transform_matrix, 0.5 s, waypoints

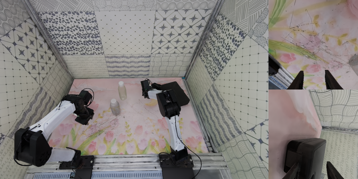R 546 -270 72, 61 -69 -40, 25 -30 92, 46. L 220 249 132, 1 -1 -100, 90 -43 1, 36. Camera -129 -58 879, 63 0 -77, -1 -100 -1
right matrix: 0.754 0.253 0.607 0.546 0.657 -0.304 -0.690 -0.270 0.010 0.919 -0.395 0.072; gripper: 0.046
left matrix: 0.428 0.904 0.008 0.220 0.904 -0.428 -0.012 0.249 -0.007 0.012 -1.000 0.132; gripper: 0.036

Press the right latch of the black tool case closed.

right matrix: 0.746 0.287 0.601 0.534 0.666 -0.297 -0.684 -0.252 -0.018 0.911 -0.413 0.072
left matrix: 0.422 0.906 0.009 0.220 0.906 -0.422 -0.012 0.249 -0.007 0.013 -1.000 0.132; gripper: 0.037
